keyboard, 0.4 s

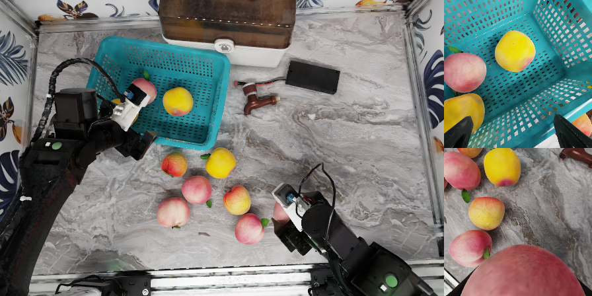R 136 651 -22, -36 85 39, 74 1 67, 78. L -211 662 179, 36 83 43, 78 -2 -63, 92. Camera 787, -2 98 18, 100 2 0

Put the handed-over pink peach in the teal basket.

R> x41 L> d26 r11 s41 i13 e7 l8
